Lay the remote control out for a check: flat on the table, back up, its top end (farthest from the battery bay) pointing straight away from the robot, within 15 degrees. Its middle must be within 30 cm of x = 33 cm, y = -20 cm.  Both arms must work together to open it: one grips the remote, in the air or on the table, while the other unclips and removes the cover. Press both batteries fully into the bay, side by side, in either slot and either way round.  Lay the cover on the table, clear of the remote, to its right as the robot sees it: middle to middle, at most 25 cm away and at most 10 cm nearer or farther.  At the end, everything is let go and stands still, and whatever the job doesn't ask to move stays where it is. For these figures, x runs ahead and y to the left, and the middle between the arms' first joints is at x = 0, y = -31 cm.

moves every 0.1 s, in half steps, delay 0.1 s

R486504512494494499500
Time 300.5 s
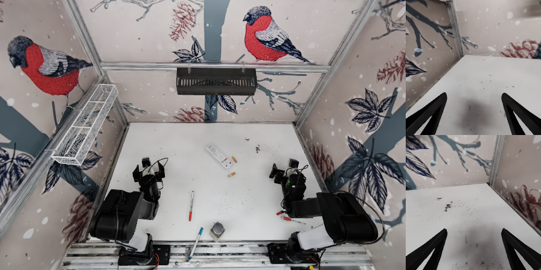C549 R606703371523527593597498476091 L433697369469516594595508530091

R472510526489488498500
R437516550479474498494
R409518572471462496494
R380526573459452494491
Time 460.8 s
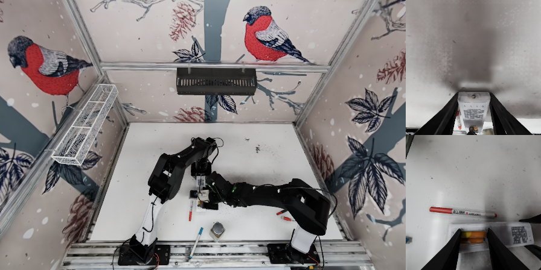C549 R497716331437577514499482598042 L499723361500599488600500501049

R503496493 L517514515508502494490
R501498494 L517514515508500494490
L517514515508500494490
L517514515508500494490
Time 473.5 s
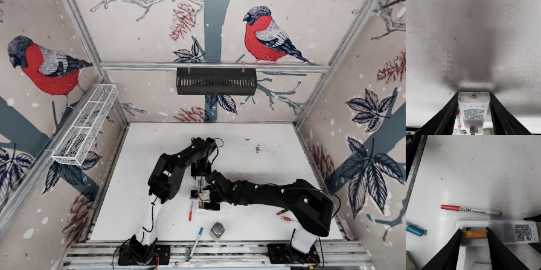C549 R498714328438578507497489599042 L499723361500599487600501502049

R493484532511508502500 L520514518510502493490
R498494521508506502500 L520514518510504493490
R501500512506504501500 L520514518510504493490
R500502507 L520514518510502493490
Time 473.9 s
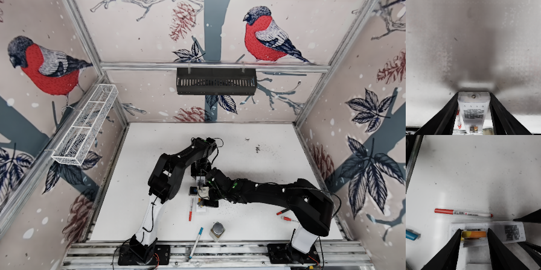C549 R497712331437577512499485599042 L499723361500599487600501502049

R501502502 L520514518510502493490
R502504499 L520514518510504493490
R503506498 L520512518510504493490
R505506497 L520514518510502493490
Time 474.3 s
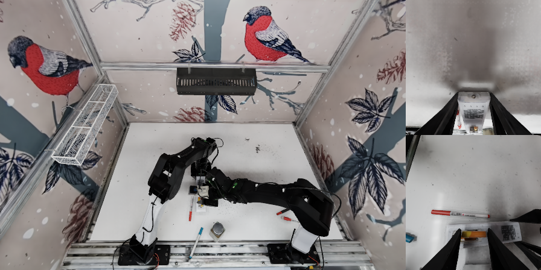C549 R496711333436576514500483599042 L499723361500599487600501502049

R504506495 L520514518510502493490
R504506495 L520512518510502493490
R504506495 L520512518510502493490
R504506495 L520514518510502493490
R502504496 L520514518510502493490
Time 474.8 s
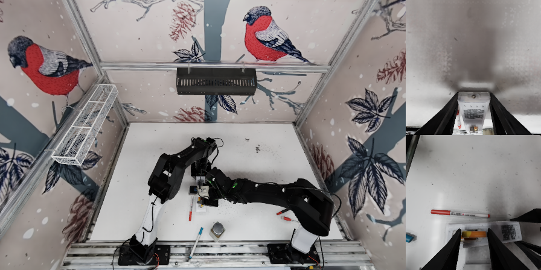C549 R497712333437576514501483599042 L499723361500599487600501502049

L520514518510504493490
L520514518510502493490
L520514518510502493490
R501506497500498500500 L520514518510502493490
R502512499500496500500 L520514518510502493490
R502512499 L520514518510502493490
R499514498 L520514518510504493490
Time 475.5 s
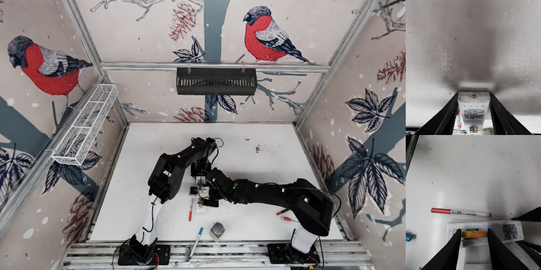C549 R497712332437576513500483598042 L499723361500599487600501502049

R498518497 L520514518510502493490
R498518497 L520514518510502493490
R498522497 L520514518510502493490
R498524497 L520514518510502493490
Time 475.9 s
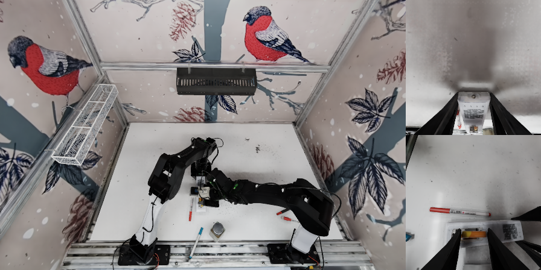C549 R497713333436576514500482598042 L499723361500599487600501502049

R497524495 L520512518510502493490
R499526496495496496500 L520514518510504493490
R499524496495496496500 L520514518510502493490
R499524496495498496500 L521512520510502493490
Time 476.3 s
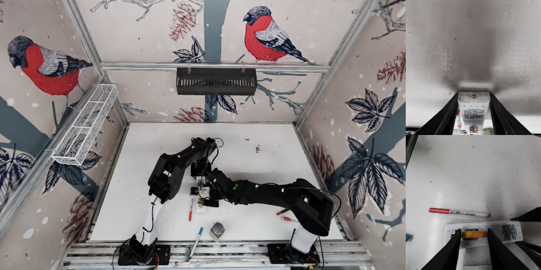C549 R497713333436575514500481598042 L499723361500599487600501502049

R499524496495498496500 L520512518510502493490
R499524496495498496500 L520514518510502493490
R499520496495498496500 L520514518510504493490
R498510497 L520514518510502493490
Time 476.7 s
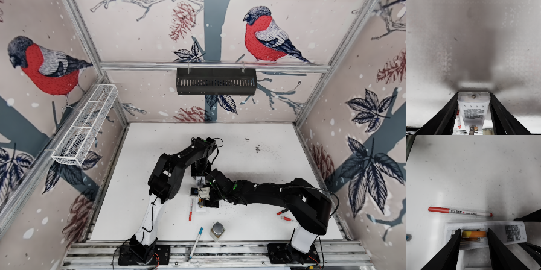C549 R497715332437576513499482598042 L499723361500599487600501502049

L520514518510502493490
L520514518510504493490
L520514518510504493490
L520512518510502493490
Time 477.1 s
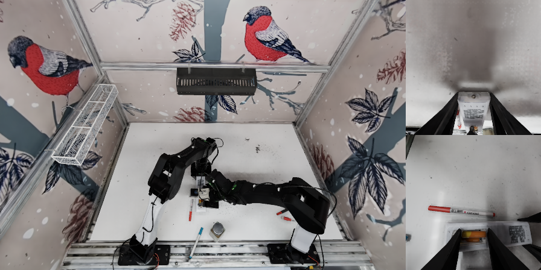C549 R497716332437577512498483599042 L499723361500599487600501502049

L521514520510502493490
L520514518510502493490
L520514518510502493490
L519512521510502493490
L520514518510502493490
L520514518510502493490
L521514520510502493490
L520514518510502493490
R503502493 L520514518510504493490
R501502487 L520514518510502493490
R502502489 L520512518510502493490
R503500486 L520514518510502493490
R504502481 L520514518510502493490
R504502481 L520512518510502493490
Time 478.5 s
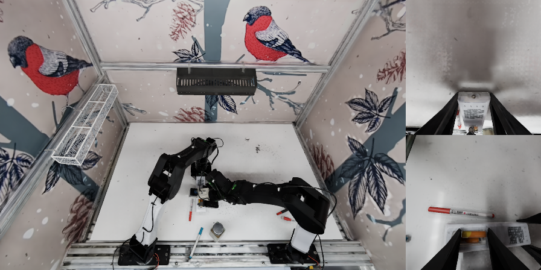C549 R497716332437577512498483599042 L499723361500599487600501502049

R506502484 L520514518510502493490
R507500485 L520514518510502493490
R507502485 L520514518510502493490
R508502487 L520514518510502493490
R507500488 L520514518510502493490
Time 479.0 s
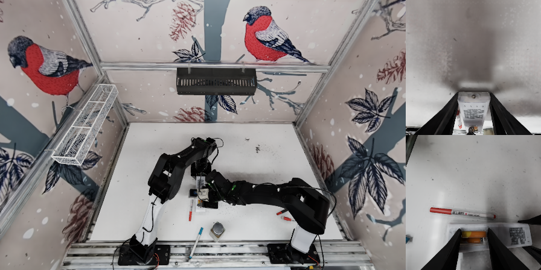C549 R497716331437577512498483599042 L499723361500599487600501501049

R506498491 L520512518510500493490
R505496494 L520512518510500493490
R504496495 L520514518510500493490
R502496496 L520514518510502493490
